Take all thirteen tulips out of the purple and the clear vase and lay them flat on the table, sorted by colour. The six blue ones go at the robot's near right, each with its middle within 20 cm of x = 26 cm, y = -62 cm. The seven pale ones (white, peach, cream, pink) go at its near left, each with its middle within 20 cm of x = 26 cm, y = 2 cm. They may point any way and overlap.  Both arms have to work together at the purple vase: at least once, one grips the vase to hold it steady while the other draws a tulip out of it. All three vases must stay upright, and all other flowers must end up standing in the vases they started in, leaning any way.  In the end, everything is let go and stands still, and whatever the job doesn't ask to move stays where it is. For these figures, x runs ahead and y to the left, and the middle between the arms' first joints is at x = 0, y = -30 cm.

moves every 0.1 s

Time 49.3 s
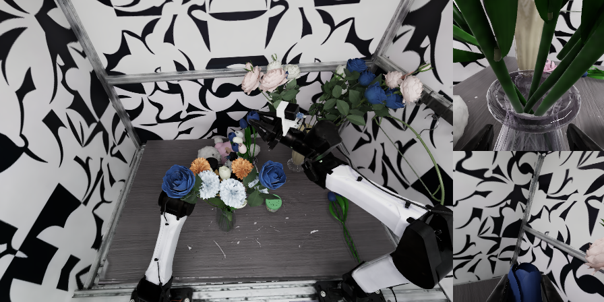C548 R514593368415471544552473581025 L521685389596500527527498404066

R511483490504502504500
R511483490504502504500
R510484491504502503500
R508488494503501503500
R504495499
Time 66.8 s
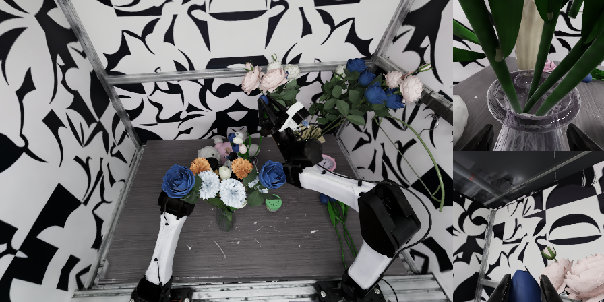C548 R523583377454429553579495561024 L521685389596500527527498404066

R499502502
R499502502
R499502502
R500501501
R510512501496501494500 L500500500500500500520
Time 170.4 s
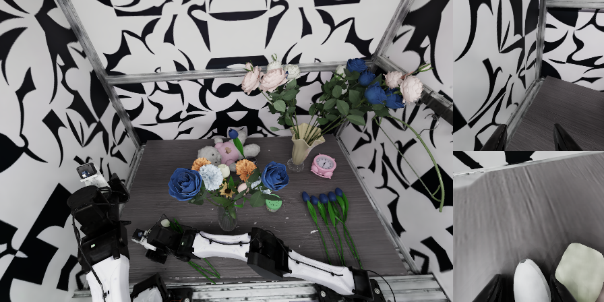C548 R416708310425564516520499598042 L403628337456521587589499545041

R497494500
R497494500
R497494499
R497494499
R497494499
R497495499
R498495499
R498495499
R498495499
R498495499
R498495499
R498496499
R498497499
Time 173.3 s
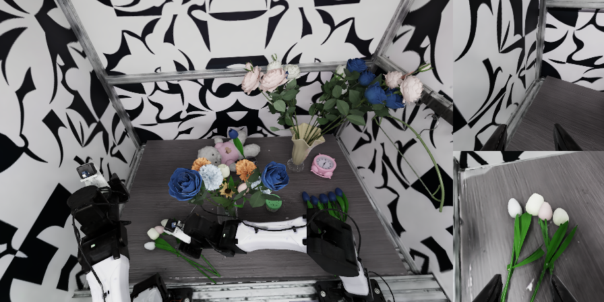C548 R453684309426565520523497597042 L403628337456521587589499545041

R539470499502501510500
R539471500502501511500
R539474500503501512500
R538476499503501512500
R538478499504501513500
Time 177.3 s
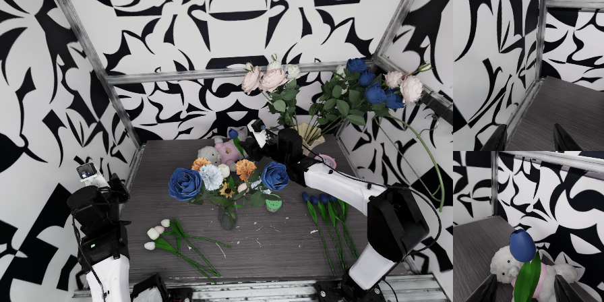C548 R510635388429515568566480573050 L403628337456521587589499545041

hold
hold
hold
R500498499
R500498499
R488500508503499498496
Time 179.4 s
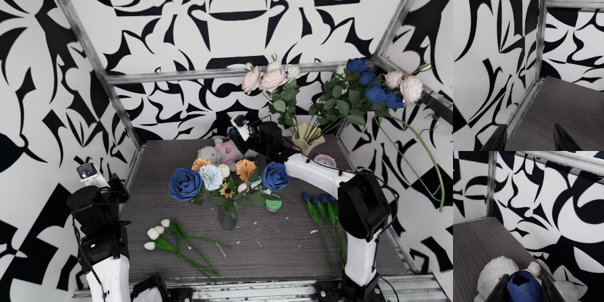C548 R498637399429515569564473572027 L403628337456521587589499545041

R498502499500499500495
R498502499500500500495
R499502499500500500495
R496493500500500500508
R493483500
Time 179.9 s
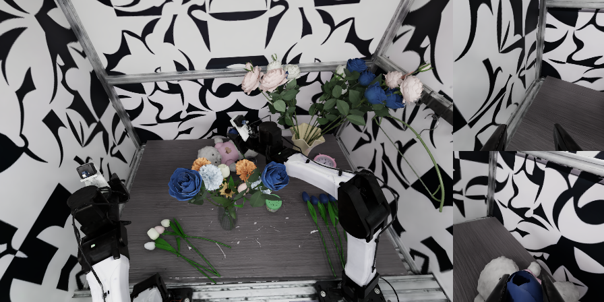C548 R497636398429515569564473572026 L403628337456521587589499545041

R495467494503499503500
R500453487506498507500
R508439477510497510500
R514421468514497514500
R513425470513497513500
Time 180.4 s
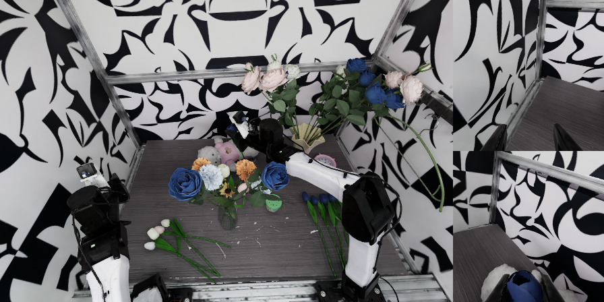C548 R497627395427509568564472572026 L403628337456521587589499545041

R517420465515497515500
R520424461515496515500
R525428455514496514500
R521440464511496512500
R524436461512496513500
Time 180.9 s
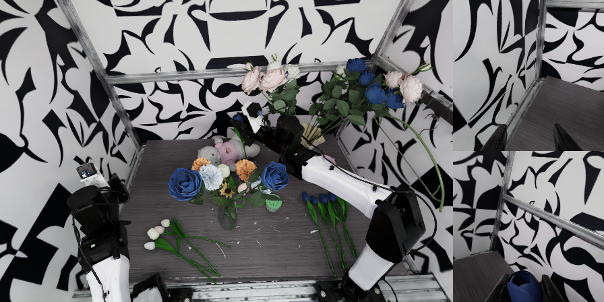C548 R502605383424488564564470570026 L403628337456521587589499545041

R524443462511496512500
R526449461510497511500
R524453465509497511500
R522458469508498510500
R517470478505498507500
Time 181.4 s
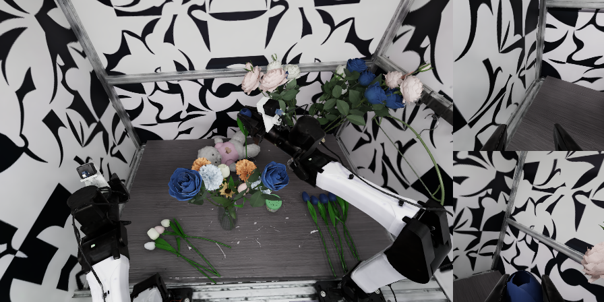C548 R507592373424475560564470570026 L403628337456521587589499545041

R513480486503499505500
R510486491502500503500
R510488492501500503500
R510488493501500503500
R510488493501500503500
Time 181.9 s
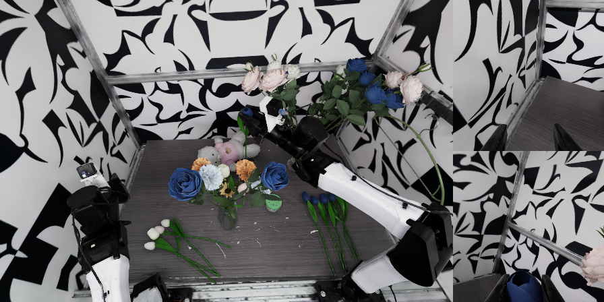C548 R507590371423473558564470571026 L403628337456521587589499545041

R510488493502500502500
R508490495
R505494497
hold
R499504502
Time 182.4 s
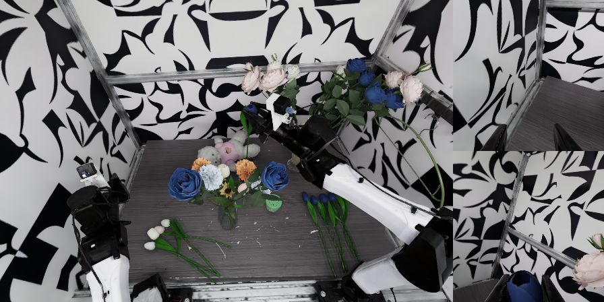C548 R510586369424470558565470570026 L403628337456521587589499545041

R499504502
R499504502
R499503502
R499503502
R499503502
R499503502
R499502502
R499502502
R506515501492503498500
R513528500485506496500
R520538499479509495500
R525536497477511496500
R528534497478512497500
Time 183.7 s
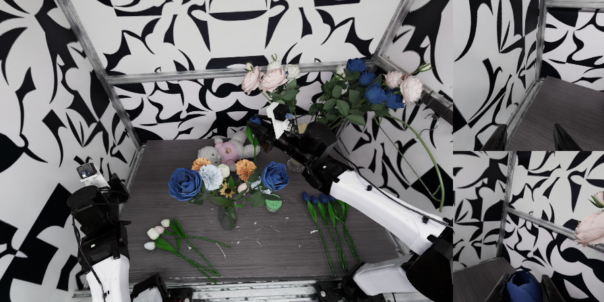C548 R515598369427486567568479571026 L403628337456521587589499545041

R528537498477512497500
R527542500477513497500
R526544500477513496500
R526543499479512496500
R527541498480512496500
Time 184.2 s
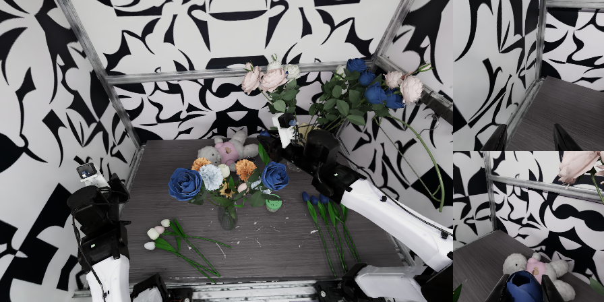C548 R524614368436510576576493564026 L403628337456521587589499545041

R527540497483510496500
R526539496484509496500
R526539495486508495500
R525537495487507495500
R525536494487507494500
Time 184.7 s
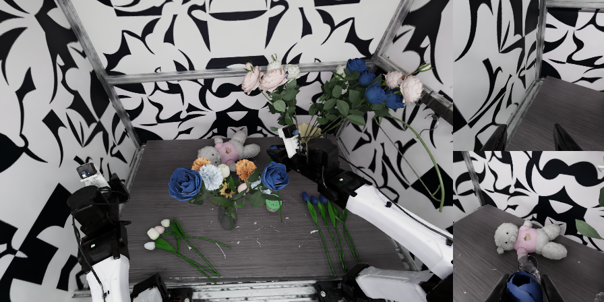C548 R534631368446531578582500557026 L403628337456521587589499545041

R525535493487507493500
R525535492487507492500
R526536492486507492500
R526536492486508492500
R527536491485508492500
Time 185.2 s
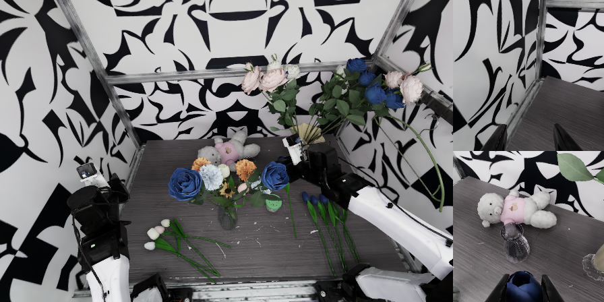C548 R543646366457550575587500549026 L403628337456521587589499545041

R526538491484508491500
R527539491484508491500
R526541491482508491500
R526545491481509491500
R526546490480509491500
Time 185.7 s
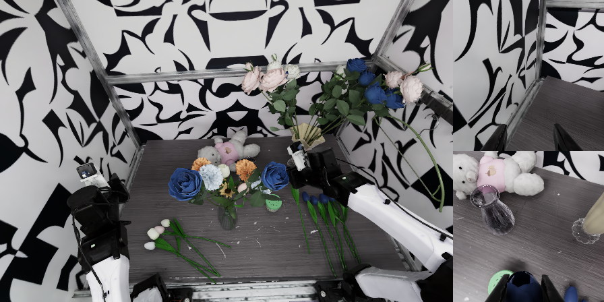C548 R552658364469566568591500542026 L403628337456521587589499545041

R527544490480509492500
R527543490481509493500
R526543491481508493500
R523543491482508493500
R522544492482507494500
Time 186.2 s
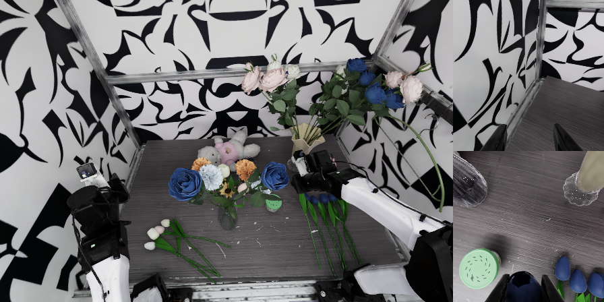C548 R563676361483584552595500530026 L403628337456521587589499545041

R521543493483507495500
R520543494484507495500
R517543496485506496500
R514541497487505496500
R510531497491503497500
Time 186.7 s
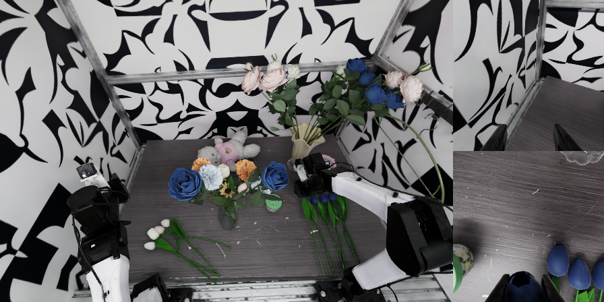C548 R570693360491593536597500523026 L403628337456521587589499545041

R507525500494502498500
R505520502496502499500
R504520504497502499500
R503519503497501499500
R502516502
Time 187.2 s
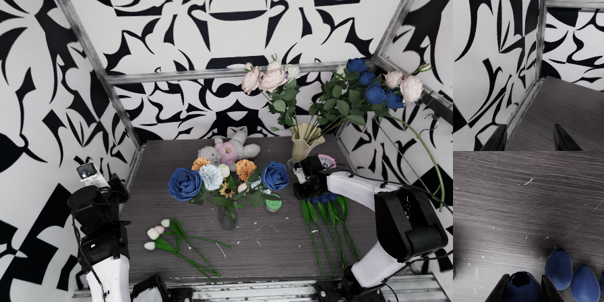C548 R572699361493594532598500521026 L403628337456521587589499545041

R502514502
R502513501
R501513501498500499500
R501513501
R501512501
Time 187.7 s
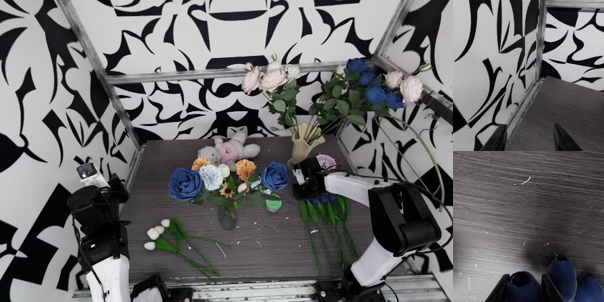C548 R572703362493595532598500520026 L403628337456521587589499545041

R501509501498500499516
R501506500499500499516
R501504500499500499510
R501504499
R501504498
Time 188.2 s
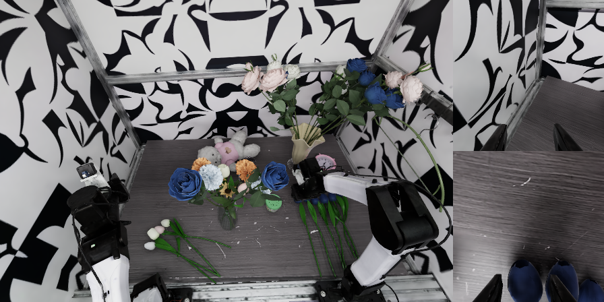C548 R572704363493595532598500520041 L403628337456521587589499545041

R501504498
R501504498
R501503498
R500502499
R500500499
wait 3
R499484497501499500500
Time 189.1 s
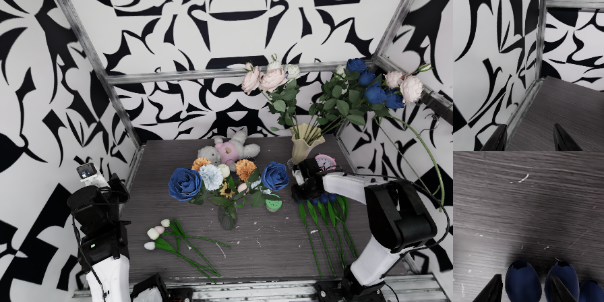C548 R572705362494595531598499520041 L403628337456521587589499545041

R498468496502498501500
R495450495509493503500
R491434499517489505500
R487438499522485507495
R486454496521483508495
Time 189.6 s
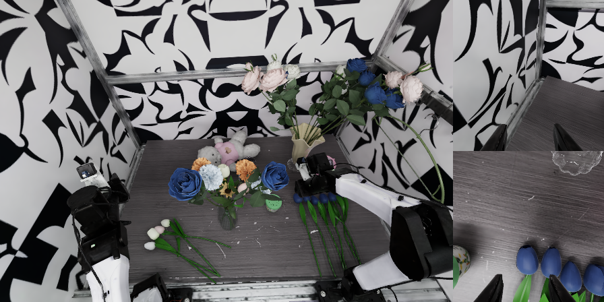C548 R572689362490590542597499525040 L403628337456521587589499545041

R485472494519481509495
R485476499519481510495
R483473504522481512495
R481469507524480514495
R480469507525480516495
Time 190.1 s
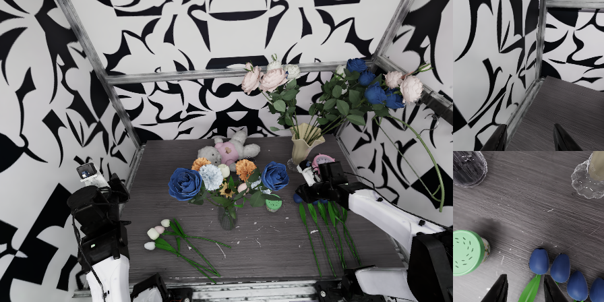C548 R568683358469578554590505544030 L403628337456521587589499545041

R479470506525479516495
R478469505524479517495
R477467505524478518495
R476464504524478519495
R476463502524477519495
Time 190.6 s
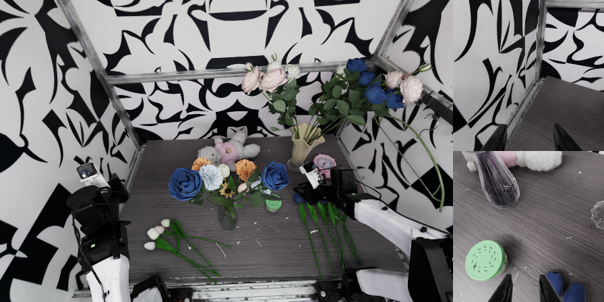C548 R563679359444559559578512561022 L403628337456521587589499545041

R475463499523477519495
R476463497522477519495
R475464494520477519495
R476463492520476519495
R475460489519476519495
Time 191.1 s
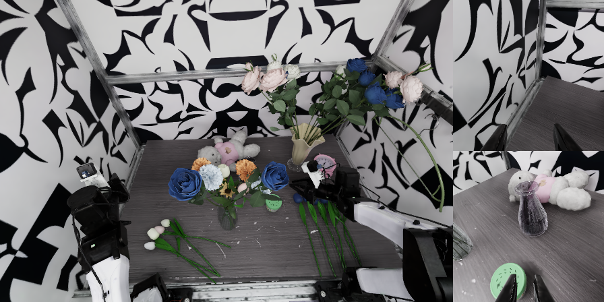C548 R555670358421533552559515579013 L403628337456521587589499545041

R475458487518476519495
R473453483517476519495
R472450481516476518500
R468442476517475516500
R464437471517474515500
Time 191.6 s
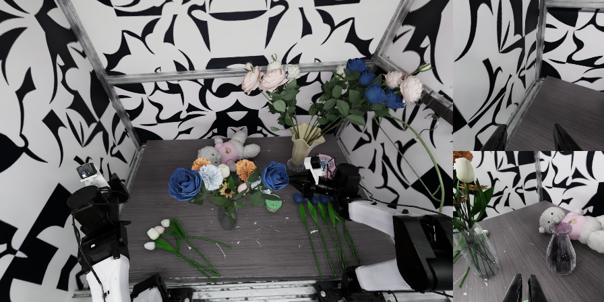C548 R547657355408510537538514591005 L403628337456521587589499545041

R462431468517473513500
R464428469517474512500
R470433471516476510500
R476443473514479508500
R483457476511483505500
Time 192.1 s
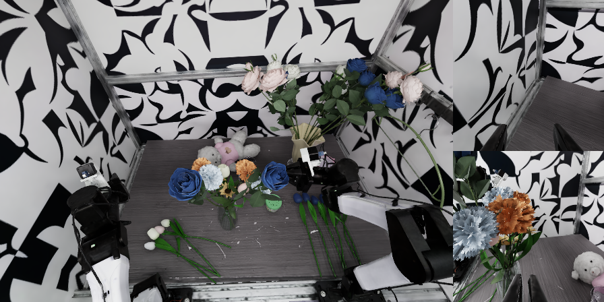C548 R533633345401490506506502600005 L403628337456521587589499545041

R487465478509485503500
R481476480508487501500
R473486481507487501500
R467493483506487500500
R469497487505489500500
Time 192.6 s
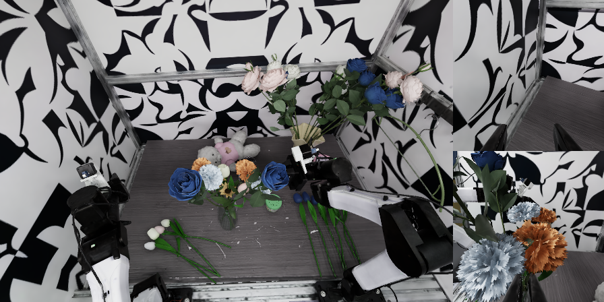C548 R523627338402488487488495599005 L403628337456521587589499545041

R477497492505492500500
R482497493505494500510
R484497494505495501510
R485498493504495501507
R487498494504496501500
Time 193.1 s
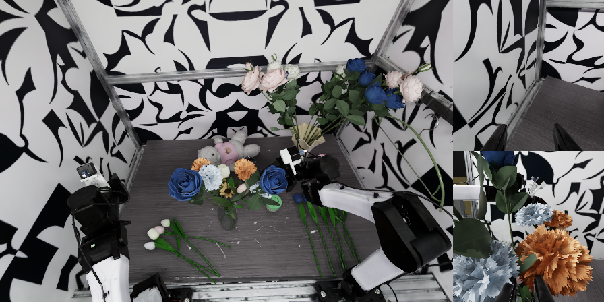C548 R516627335403489479480492598014 L403628337456521587589499545041

R492496496504498501500
R493495496504498501523
R493494495504498501523
R491495494504497501513
R491495493503497501500
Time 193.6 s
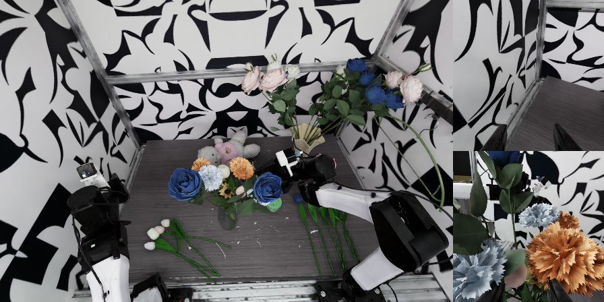C548 R514627333404489476477490597037 L403628337456521587589499545041

R492495495503498501500
R495496497503499501500
R497496499
R498495500
R498495500
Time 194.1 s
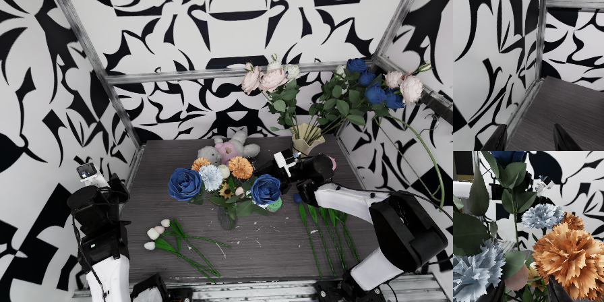C548 R512628332404489474475490596037 L403628337456521587589499545041

R498495499
R498496499
R499497499
R500497500
R500497500
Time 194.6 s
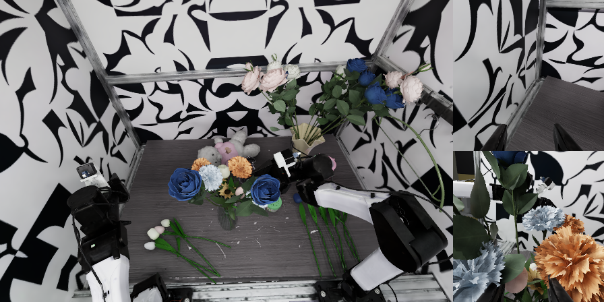C548 R512627332404489473475488596037 L403628337456521587589499545041

R500498500
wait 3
R495499495501500501500
R491499491503499501500
R492500490503499501500
R493500491503500501500
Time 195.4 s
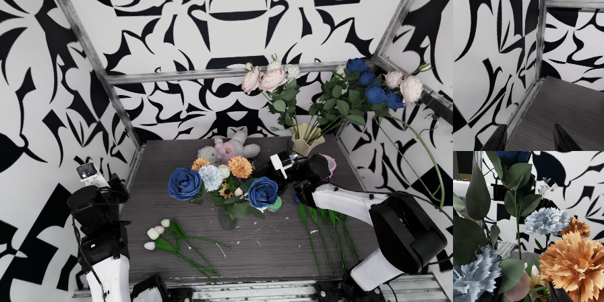C548 R509627330405489472474486596037 L403628337456521587589499545041

R494500493503501501500
R493502494503500501500
R494503494
R494504496502500500500
R494505496
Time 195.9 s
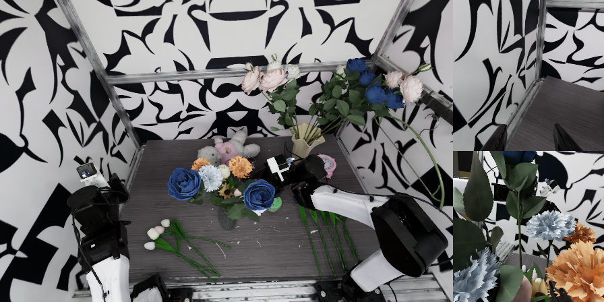C548 R506627328405488472474483595037 L403628337456521587589499545041

R494505496502500500500
R496504497
R499503498
R500502499
R501502499
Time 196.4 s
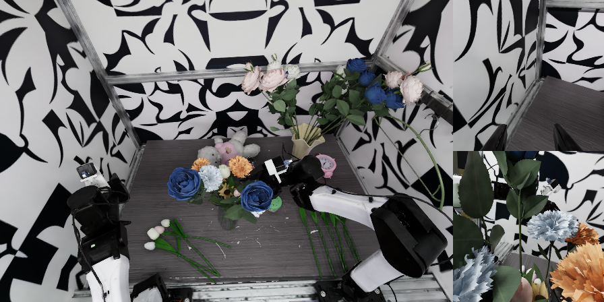C548 R505627328405488472475481595037 L403628337456521587589499545041

R501502499
R501502499
R501502499
R501502499
R501502499
R501502499
R501502499
R501502499
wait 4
